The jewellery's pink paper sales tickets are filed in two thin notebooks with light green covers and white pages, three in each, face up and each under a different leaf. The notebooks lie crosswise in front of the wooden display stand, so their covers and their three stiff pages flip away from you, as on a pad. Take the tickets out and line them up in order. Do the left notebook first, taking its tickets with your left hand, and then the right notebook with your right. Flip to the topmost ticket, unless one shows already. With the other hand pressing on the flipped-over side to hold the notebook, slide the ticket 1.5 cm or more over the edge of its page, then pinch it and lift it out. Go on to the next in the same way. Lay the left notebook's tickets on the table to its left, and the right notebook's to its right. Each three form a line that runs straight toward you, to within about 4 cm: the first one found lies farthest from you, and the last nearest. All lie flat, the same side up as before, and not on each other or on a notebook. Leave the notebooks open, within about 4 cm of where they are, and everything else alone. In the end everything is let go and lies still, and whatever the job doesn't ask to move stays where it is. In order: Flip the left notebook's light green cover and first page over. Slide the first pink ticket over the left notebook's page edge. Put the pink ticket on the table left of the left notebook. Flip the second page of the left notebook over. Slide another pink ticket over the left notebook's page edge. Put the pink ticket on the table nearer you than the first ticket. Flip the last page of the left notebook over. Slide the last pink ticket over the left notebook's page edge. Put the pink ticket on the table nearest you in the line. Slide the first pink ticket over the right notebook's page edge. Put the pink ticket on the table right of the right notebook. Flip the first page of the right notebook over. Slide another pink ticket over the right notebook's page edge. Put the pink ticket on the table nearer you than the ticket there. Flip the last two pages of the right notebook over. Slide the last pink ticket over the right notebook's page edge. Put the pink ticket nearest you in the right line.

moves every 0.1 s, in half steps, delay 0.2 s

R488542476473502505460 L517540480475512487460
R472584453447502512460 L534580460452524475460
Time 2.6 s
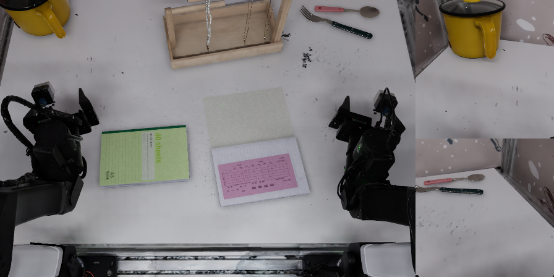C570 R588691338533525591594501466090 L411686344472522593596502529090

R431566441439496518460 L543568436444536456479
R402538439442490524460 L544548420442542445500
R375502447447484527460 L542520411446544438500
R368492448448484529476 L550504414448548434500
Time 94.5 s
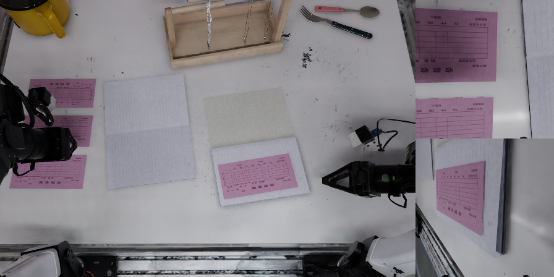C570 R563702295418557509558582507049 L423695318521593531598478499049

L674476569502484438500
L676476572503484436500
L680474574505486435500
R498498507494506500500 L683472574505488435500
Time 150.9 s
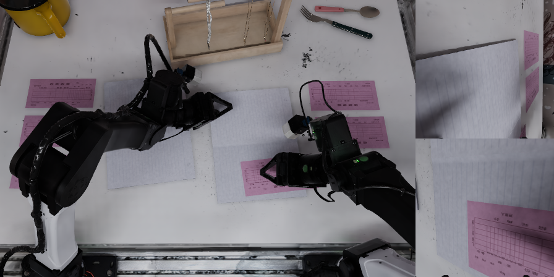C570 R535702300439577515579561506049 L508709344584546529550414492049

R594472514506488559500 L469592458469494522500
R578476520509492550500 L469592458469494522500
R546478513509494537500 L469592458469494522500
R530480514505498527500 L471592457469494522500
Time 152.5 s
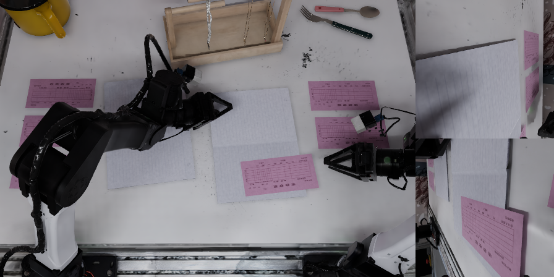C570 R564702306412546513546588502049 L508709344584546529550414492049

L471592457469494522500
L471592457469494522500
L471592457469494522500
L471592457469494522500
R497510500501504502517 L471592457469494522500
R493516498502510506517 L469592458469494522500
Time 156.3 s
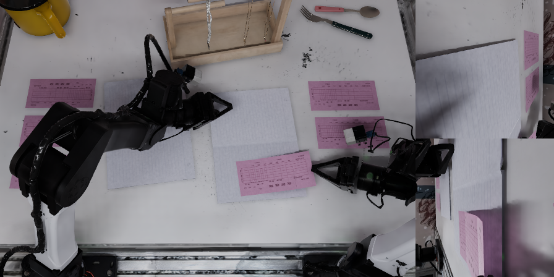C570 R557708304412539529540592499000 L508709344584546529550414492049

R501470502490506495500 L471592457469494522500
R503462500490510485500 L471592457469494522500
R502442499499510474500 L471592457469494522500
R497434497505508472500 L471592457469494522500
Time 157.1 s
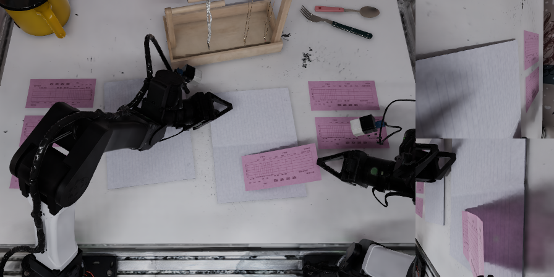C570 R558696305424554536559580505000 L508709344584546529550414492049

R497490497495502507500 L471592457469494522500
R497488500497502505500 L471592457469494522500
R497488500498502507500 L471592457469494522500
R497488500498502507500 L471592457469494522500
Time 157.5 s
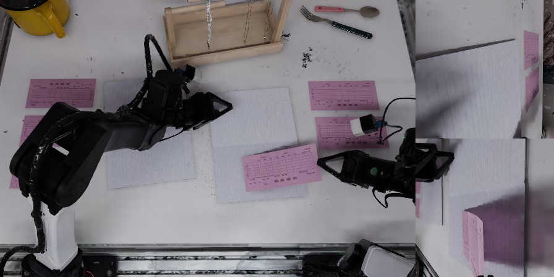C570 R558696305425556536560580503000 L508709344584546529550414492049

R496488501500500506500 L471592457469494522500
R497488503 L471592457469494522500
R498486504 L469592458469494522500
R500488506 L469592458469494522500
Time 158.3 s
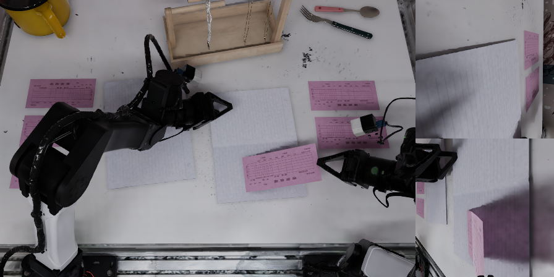C570 R557695304424554535558581501000 L508709344584546529550414492049

L471592457470494521500
L472592455470496521500
R503492492488508489500 L471592457469494522500
R507484481475516480500 L471592457469494522500
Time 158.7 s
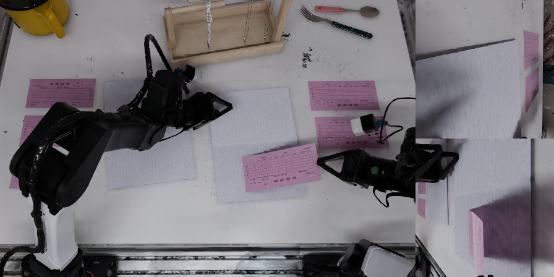C570 R557695304423554535558582501000 L508709344584546529550414492049

R505448475483510462500 L475580458458494528500
R505424472494500450500 L474568461449494533500
R530424477505492451500 L488528484457494529500
R561438482509490455500 L497492500469494522500
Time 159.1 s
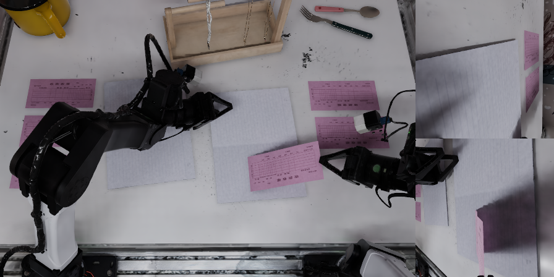C570 R557687304430561537566575499000 L508709345583548528551414494049

R608480484497496463500 L488464489479496515500
R636506483493500467500 L482436479489498509500
R651526488491502465500 L471414464
R652534493493498461500 L468396459504500499500
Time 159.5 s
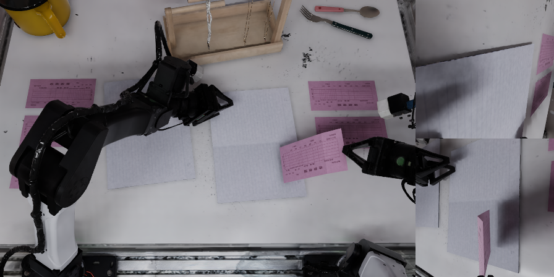C570 R571674305445571544580560503000 L507708344577560521560420508049

R642558499496492456500 L471416464506500498500
R639582504497490450500 L472446471504500499500
R613610500495492457500 L484476482
R595626497494494466500 L490492485
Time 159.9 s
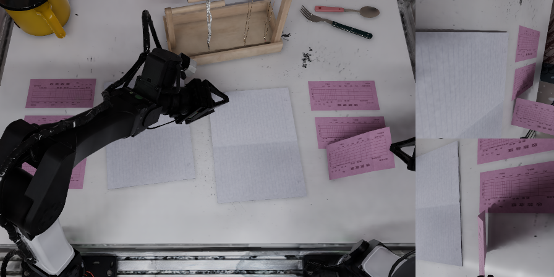C570 R594679306459580545589546499000 L504693341578558524558419505049

R562626489490496479500 L494492487
R538618486490498488500 L495488488
R518588484491498492500 L496488490
R508568482490498495500 L496486493
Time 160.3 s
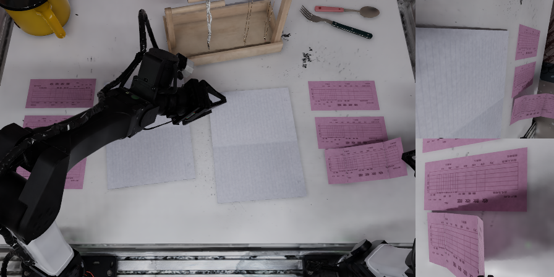C570 R603693306467584543593538499000 L503694340577559523559420506049

R508546485492498497500 L500488497
R505536485490498498500 L500494497
R503530485490498498500
R500526482490498498500
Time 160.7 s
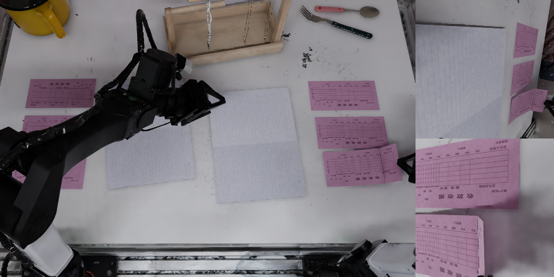C570 R605700306467584543593536499000 L502692339578558524559419505049

R500526482490498501500
R497526481490500501500
R497524484490500501500
R498514489494500500500
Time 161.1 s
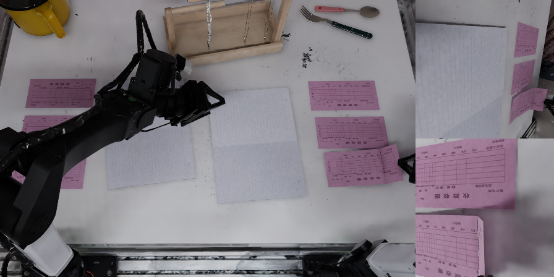C570 R605702305468585542594535499000 L502693339578559523559420505049

R500506494
hold
hold
hold
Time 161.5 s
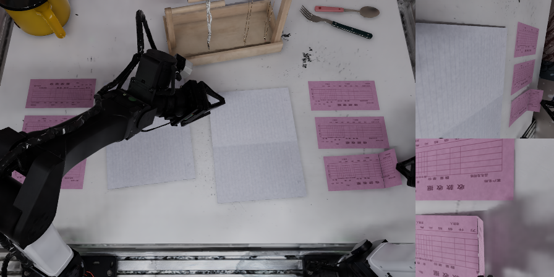C570 R605704304468586539594535499000 L502693339578559523559420505049

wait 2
R498500501500500500540
R497500500498500501540
R495492497498500504536
R492486494497500505512
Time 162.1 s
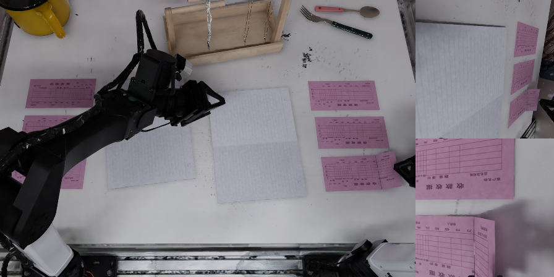C570 R605704304468586539594535498038 L502692339578558523559419505049

R490476495497502505506
R492464497497502505500
R486446502497506500500
R476432502497508497500
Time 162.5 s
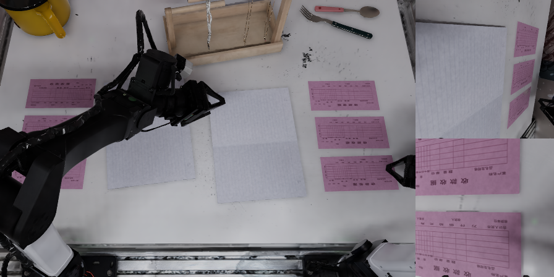C570 R603703302466586537592538497049 L502692339578558523559419505049

R468418496496514483500
R461412491492516472500
R455398494497514460500
R449388496504512452500
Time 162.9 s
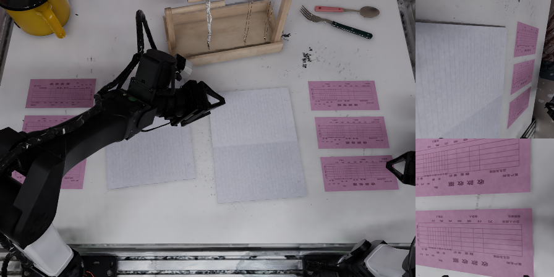C570 R599694302473589537595531495049 L502692339578558523559419505049

R454392502509508455500
R461400504511506461500
R477428507509506474500
R481446509508504482500
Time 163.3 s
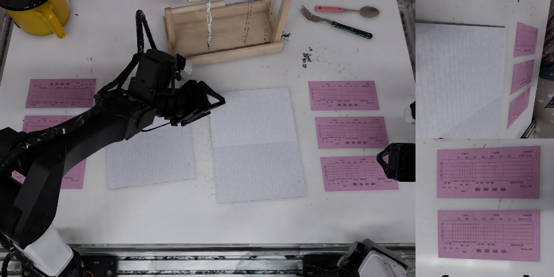C570 R589680302490591541599511499049 L502692339578558523559419505049

R494464505506506489500
R501470504506508492500
R507472505508508493500
R507472508509506495500
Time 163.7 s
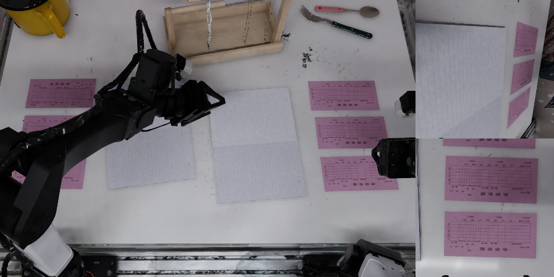C570 R585675303497591541600503501049 L502692339578558523559419505049

R505470509510504496500
R504470510510502496500
R502476509510502496500
R501486504506502498500
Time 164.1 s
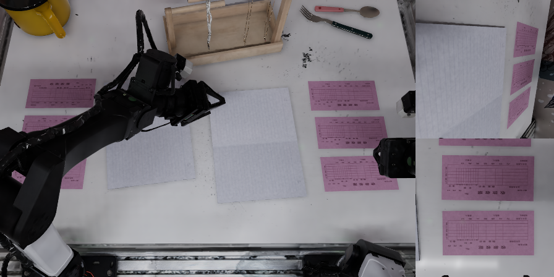C570 R586674303498591541600502499049 L502692339578558523559419505049

R500496503
hold
hold
hold
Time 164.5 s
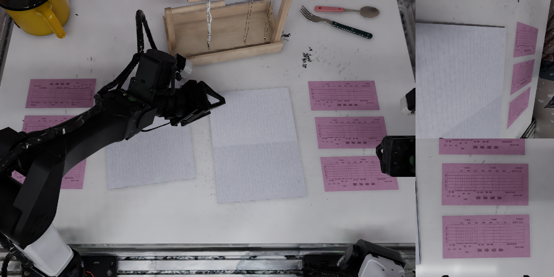C570 R586671303500590544600501498049 L502692339578558523559419505049

hold
hold
hold
hold
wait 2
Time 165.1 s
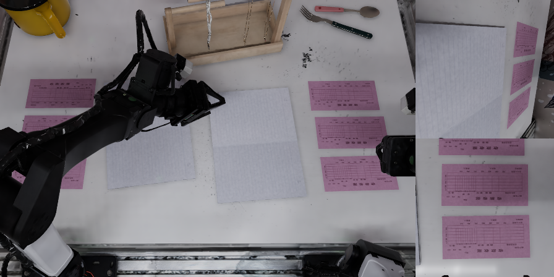C570 R586671303500590544600501498049 L502692339578558523559419505049

hold
hold
hold
hold
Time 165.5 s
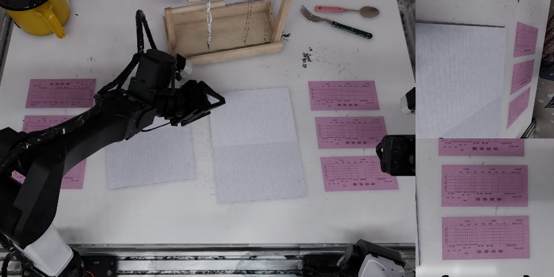C570 R586671304500590544600501498049 L502692339578558523559419505049

hold
hold
hold
hold
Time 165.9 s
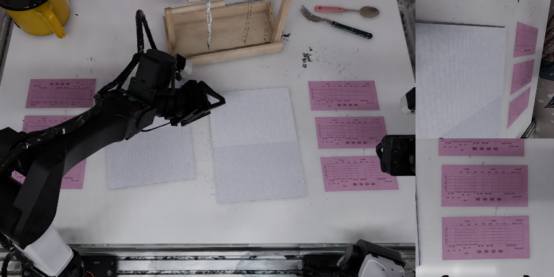C570 R586671304500590544600501498049 L502692339578558523559419505049

done
